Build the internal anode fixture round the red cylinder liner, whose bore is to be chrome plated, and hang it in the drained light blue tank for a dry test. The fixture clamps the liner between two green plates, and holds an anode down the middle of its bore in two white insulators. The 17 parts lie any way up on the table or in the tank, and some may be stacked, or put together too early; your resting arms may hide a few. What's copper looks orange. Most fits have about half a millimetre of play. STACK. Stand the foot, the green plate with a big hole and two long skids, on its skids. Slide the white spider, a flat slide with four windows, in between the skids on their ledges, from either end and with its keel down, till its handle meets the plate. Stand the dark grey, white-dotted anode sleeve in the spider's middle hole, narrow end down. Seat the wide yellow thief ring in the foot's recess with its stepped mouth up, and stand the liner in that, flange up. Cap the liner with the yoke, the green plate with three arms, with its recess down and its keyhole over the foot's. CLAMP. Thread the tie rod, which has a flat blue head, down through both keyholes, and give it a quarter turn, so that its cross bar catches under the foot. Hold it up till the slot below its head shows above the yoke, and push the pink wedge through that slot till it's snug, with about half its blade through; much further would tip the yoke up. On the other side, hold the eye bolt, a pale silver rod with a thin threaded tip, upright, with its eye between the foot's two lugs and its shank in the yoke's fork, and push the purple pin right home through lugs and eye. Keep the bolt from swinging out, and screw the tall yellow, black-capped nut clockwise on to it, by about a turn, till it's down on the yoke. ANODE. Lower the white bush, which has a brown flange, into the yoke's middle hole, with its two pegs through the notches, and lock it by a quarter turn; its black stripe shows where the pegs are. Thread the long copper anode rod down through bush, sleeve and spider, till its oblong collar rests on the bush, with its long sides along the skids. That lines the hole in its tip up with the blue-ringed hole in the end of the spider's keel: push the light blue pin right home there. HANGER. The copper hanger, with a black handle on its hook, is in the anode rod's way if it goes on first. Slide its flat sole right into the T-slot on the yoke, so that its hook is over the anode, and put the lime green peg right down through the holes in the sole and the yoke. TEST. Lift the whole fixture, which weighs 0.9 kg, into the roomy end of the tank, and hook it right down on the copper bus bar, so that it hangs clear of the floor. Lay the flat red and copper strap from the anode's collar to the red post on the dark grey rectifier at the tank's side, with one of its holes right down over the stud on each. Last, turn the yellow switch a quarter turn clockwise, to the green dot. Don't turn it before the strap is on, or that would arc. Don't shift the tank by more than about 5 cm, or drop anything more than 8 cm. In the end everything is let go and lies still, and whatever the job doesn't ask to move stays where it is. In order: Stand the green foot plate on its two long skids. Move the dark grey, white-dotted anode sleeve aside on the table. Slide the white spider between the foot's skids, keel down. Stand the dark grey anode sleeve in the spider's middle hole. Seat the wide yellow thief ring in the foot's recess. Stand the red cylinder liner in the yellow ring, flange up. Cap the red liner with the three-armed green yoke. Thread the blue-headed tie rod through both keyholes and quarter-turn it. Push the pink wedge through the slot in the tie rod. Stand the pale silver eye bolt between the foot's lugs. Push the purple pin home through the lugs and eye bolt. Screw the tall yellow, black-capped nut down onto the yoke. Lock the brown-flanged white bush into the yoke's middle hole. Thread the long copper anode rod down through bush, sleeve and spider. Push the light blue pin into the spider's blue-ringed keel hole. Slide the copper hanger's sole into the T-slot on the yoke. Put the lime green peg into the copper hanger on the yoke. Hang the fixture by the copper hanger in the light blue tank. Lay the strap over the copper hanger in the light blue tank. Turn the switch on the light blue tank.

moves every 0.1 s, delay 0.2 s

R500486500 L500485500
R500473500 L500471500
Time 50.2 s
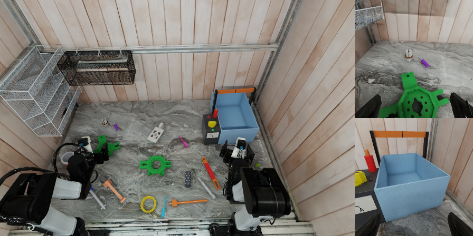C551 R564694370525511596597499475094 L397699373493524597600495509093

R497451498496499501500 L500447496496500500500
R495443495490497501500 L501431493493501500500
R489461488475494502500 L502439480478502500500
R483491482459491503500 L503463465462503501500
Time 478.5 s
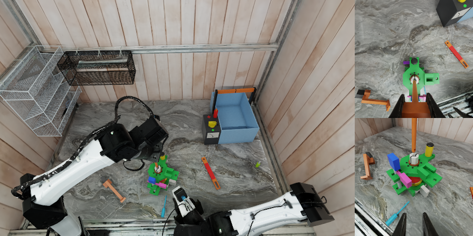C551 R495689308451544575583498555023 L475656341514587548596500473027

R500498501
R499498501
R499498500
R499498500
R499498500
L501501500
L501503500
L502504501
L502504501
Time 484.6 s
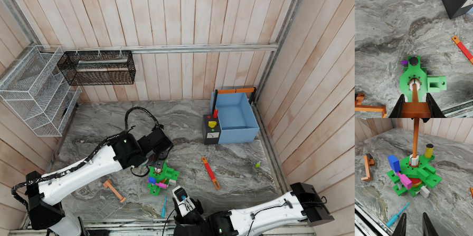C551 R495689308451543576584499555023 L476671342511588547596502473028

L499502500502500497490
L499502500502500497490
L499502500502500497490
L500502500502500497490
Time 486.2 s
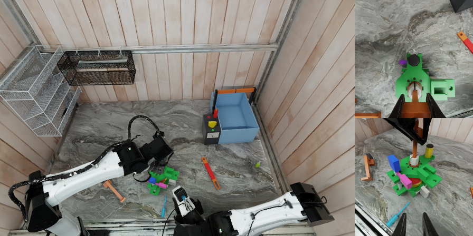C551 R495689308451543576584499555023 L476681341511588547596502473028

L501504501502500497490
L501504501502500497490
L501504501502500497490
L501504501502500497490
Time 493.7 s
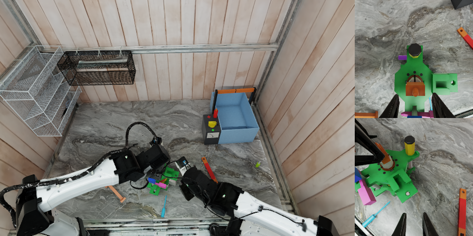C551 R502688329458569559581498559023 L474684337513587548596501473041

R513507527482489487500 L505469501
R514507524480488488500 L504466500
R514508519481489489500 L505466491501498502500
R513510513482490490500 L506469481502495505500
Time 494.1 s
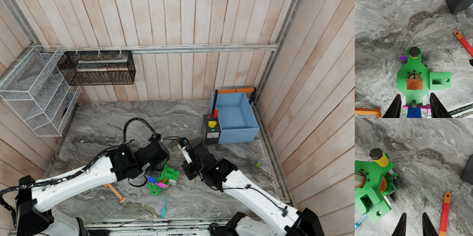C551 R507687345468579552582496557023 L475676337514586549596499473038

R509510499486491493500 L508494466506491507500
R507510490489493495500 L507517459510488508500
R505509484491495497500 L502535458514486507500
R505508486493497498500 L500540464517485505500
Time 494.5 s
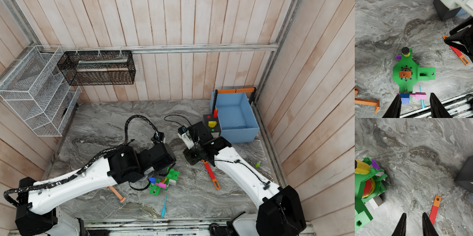C551 R509687354472587541578496562023 L480667329513584553597501475038

R504506489494498499500 L498537470521486499500
R503505490494498500500 L501532473523489494500
R503505492495498500500 L502534474524492489500
R502503495497499500500 L504538474524494487500
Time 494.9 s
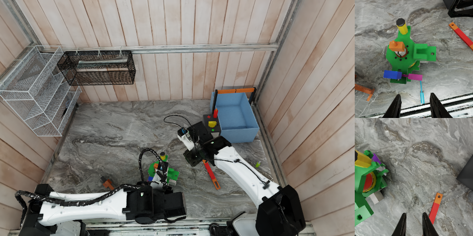C551 R510688352473589537576497564023 L480681313503576565598511482038

R501502497 L504547483520495487500
L505552491515496489500
L504550499510496491500
L504545504507497492500
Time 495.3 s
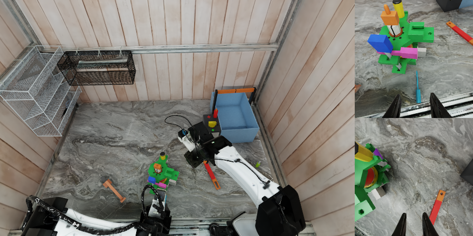C551 R510689350472590534576499565023 L480696303508561579598508484038

L504538504505498494500
L502534504503499496500
L503522503503499498500
L501512503
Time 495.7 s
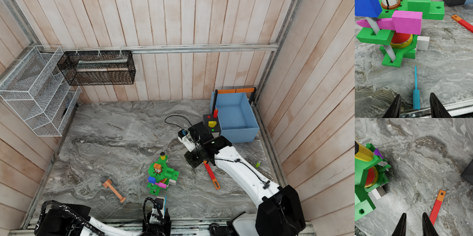C551 R510689350472590533576499566023 L480710303509557582599502488038

L501504503
L499502503503500501500
L497502503503500503500
L496502504503500503500
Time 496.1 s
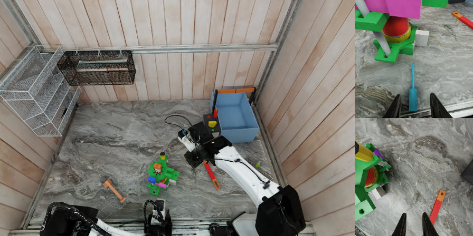C551 R510689350472590533576499566023 L481714303510557582599498489038

L495502503503500504500
L496502502502500503500
L497501501
L498500501
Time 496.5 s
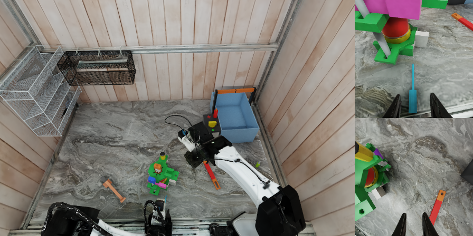C551 R510689350472590533576499566023 L481714303510555583599499488038

hold
hold
hold
hold
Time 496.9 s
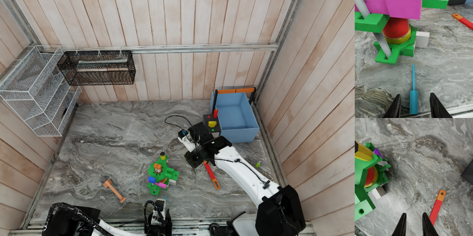C551 R510689350472590533576499566023 L481715304510555583599500488038

hold
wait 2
L499508500
L498515500
L500521500
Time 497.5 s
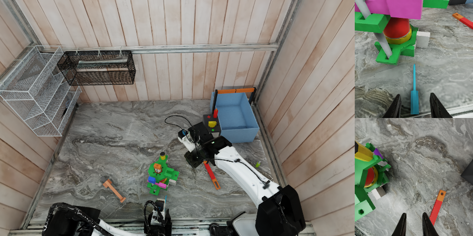C551 R510689350472590533576499566023 L480715304509555583599501488038

L503522499
L506518499
L506514499
L505509499
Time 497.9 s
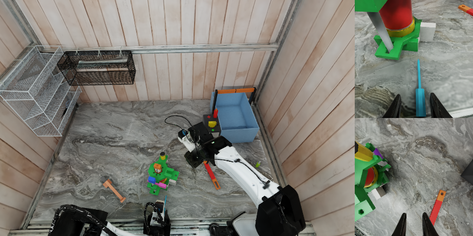C551 R510689350472590534576499566023 L479721304508554584599504488038

L505505499
L504502499
L504502499
L503502499
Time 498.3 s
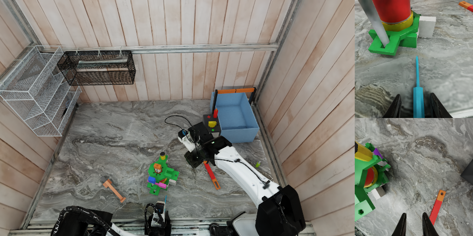C551 R510689350473590534576499565023 L479723304509554583599502488038

L503502499
L502501500
L502501500
hold
hold
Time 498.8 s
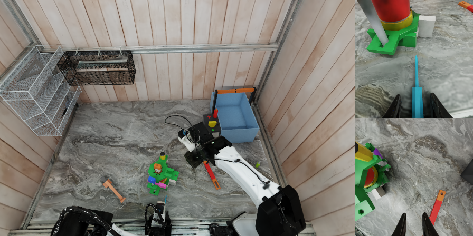C551 R510689350472590534576499565023 L480723304509555583599501488038

hold
L500500500500500501462
L500500500500500501462
L500500500500500501485
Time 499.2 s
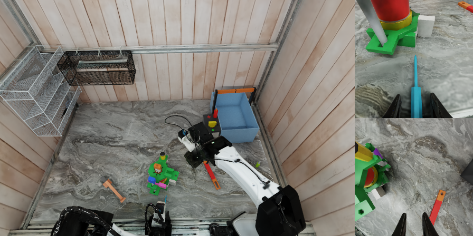C551 R510689350472590534576499565023 L480724304509555583599501488027

L501499499500500500489
L501500499500500500489
L501500499500500500489
hold
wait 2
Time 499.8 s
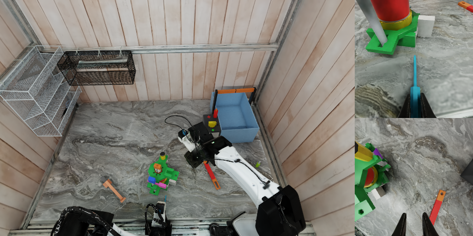C551 R510689350472590534576499565023 L480724304509554583599501488012

hold
R500485502500500500478 L501494500
R500471504500500500478 L501489500
R500450504500500500493 L501484500
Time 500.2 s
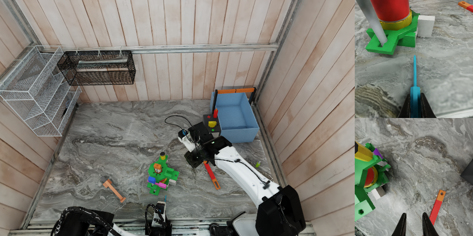C551 R510689350473590534576499565016 L480724304509554584599501489012

R501438504 L502481500
R506439496497500499500 L503476500
R510446488494500497500 L505473499
R517453478490500498500 L507469499
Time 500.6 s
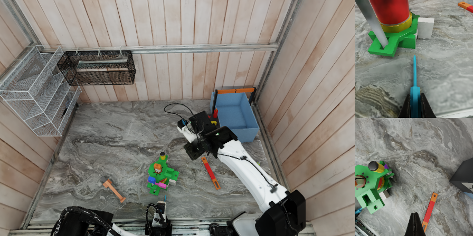C551 R509671353470587539576497565000 L480722304508554584599504489012

R521455472488501499500 L507467499
R529470465481504507500 L506468499
R533483459475505515500 L505469499
R528505462472507524500 L503471499
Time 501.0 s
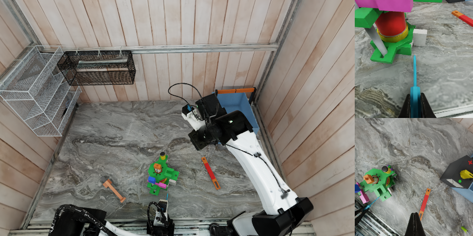C551 R514651350469586540578499563000 L483715303508554584599502489012

R515513465473507531500 L503471500
R496523474477506537500 L502471500
R484530485478506540500 L502471500
R474539495480506539500 L502470500
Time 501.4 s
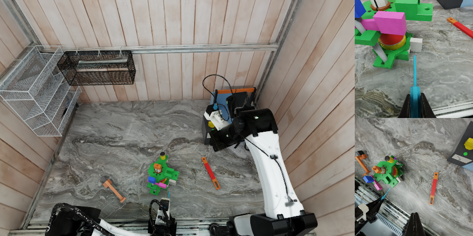C551 R527652343457587525584528547000 L485709303508554584599503489012

R470542502483507537500 L501470500
R468543501484507534500 L501470500
R470541499486507532500 L500470500
R472539496487507529500 L499469500
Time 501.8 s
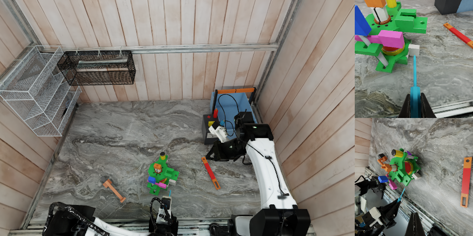C551 R523670338433574509573563526000 L486703303508554584599503489012

R474538494488507527500 L499469500
R478530496490505522500 L498469500
R479524498493504519500 L498469500
R482518502495502515500 L497468501
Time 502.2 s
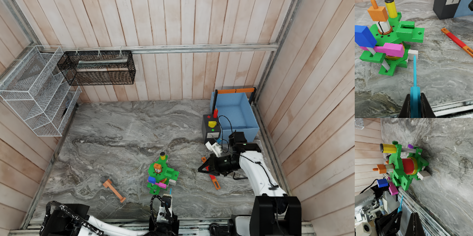C551 R517689334419558504558581507000 L487697303508554584599503489012

R482519500495501513500 L496467501
R483517502496500510500 L495463501
R484517502497500509500 L494459501
R485515503497499507500 L490449503498500500490
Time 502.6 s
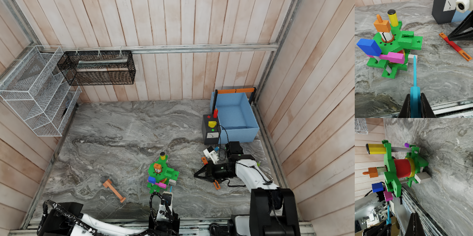C551 R513698333414550505551586501000 L488691303508554584599503489012

R486514503497499506500 L486440505
R486511502498499506500 L478436512493502508490
R487510501498499506500 L471438519489503515490
R489509500498499505500 L469459528482506524490
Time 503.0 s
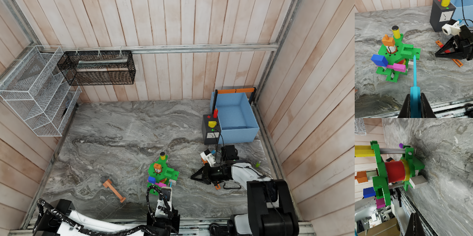C551 R510705333413549505549587500000 L488677303509555583599501488012

R490508500497498505500 L471481531476510531490
R490506499497498504500 L477502528473515531490
R490506497497498504500 L485511522471519529490
R491506495497498504500 L493517517471522523490
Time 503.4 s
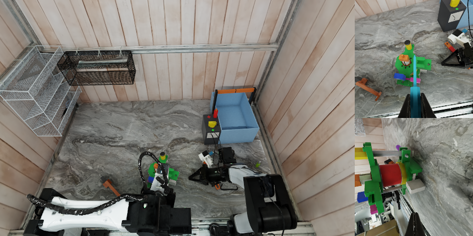C551 R508708334412547506548588500000 L482663313499567574598516486012

R492507495497498504500 L499517514472524519490
R492507496497498503500 L500513514474524513490
R492506496497498503500 L502509514475525508490
R492506496497498503500 L503506515477525504490
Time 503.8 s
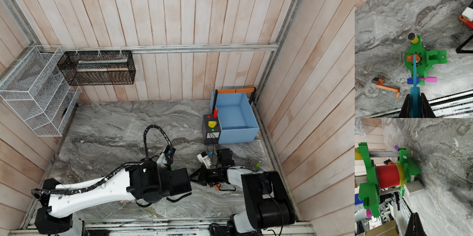C551 R506710334412547506547588500000 L478667322490583555588533466012

R493507495496498503500 L504504515478526502490
R493508494496498503500 L506502516480527499490
R492507494497498503500 L506500517481528496490
R492507494497498502500 L505498519483529493490
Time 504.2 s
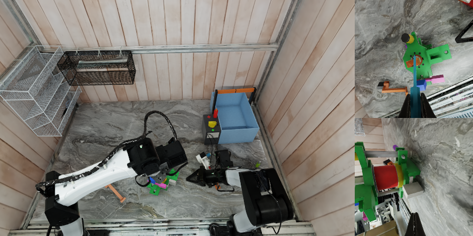C551 R505712334411546506546589500000 L476669330493592538578529444012

R492506495497498502500 L505495521485530491490
R493506496497498502500 L505492525487533487490
R494508495497499502500 L506489529489536484490
R494508495497499502500 L503485534493539480490
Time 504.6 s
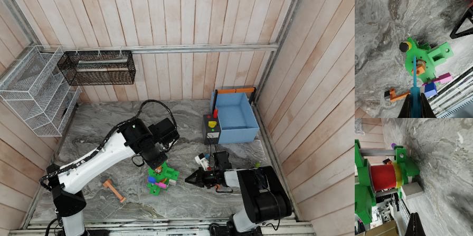C551 R504713334411545505545589501000 L475669338502597523564516425012

R493508495497499502500 L502481537497541476490
R493507496497498501500 L498476539503544473490
R493507496497498501500 L496470542509546470490
R493507496 L492465543516545469490
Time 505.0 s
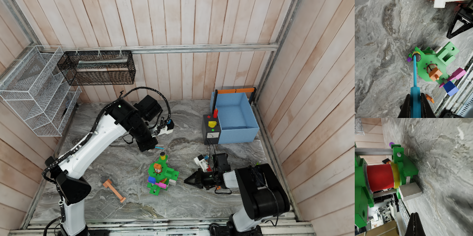C551 R503715333410544505544590500000 L470667352520597511541502409012

R493507496 L490462542521545468490
R493508495 L485459538527543469490
R493507496 L483457536532541469490
R493508496 L477459533535538471490
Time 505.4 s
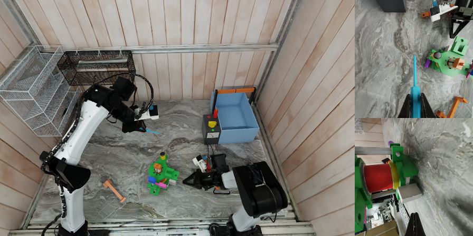C551 R501716333410544504544590500000 L461660369545589510509507401012

R493507496498499501500 L474459535539536472490
R493507497 L476481533533530474490
R493506497 L479502528525526477490
R491505499 L491526516511520481490
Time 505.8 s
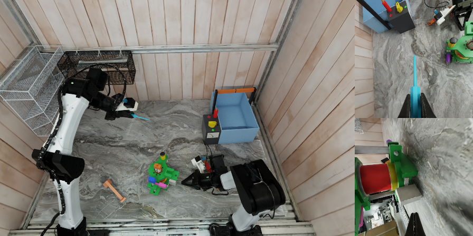C551 R500717332410544504544590500000 L447653381566574516485534407012

R491505498 L500538511502515484490
R489505499 L506546501494511487490
R489505500 L507548497491507488490
R491504500 L507547490488504489490
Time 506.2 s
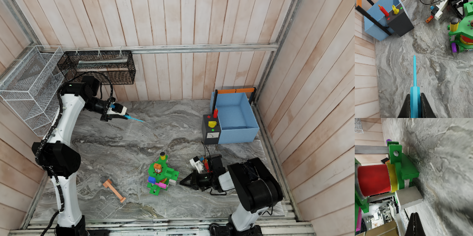C551 R498718332410543504543590500000 L440667386574566507475538411012

R494504500 L506547487487502490490
R496503500 L505546483486501491490
R497504499 L505546480485500491490
R497504498 L505545474484499491490
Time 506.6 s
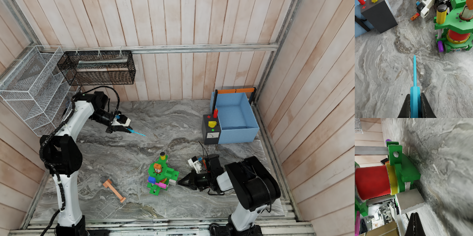C551 R496718333410543504543590500000 L441687381575566492471521407012

R497504498 L505544471483499491490
R498503498 L504540466483498491490
L504539464483498491490
R499499501 L504534459483497492490
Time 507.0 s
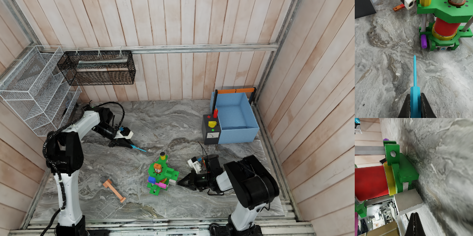C551 R495719332410544503544590498000 L440705370574563477471500404012

R499498502 L504531459483497492490
R499498502 L507522464486496492490
R499499501 L510516470489496492490
L516506481494496492490
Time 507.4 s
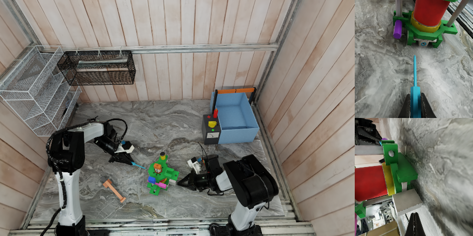C551 R495719332410544503544590498000 L439719355574557464470479407012

L520498490497495492490
L517494498499496492490
L513494500501496494490
L508495502502497495490
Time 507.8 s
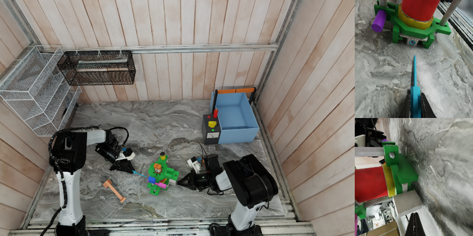C551 R495719333410544503544590498000 L441723347575552460471472409012

L506495503502497495490
L505495503502497495490
L505495503502497495490
L505495502502498496490
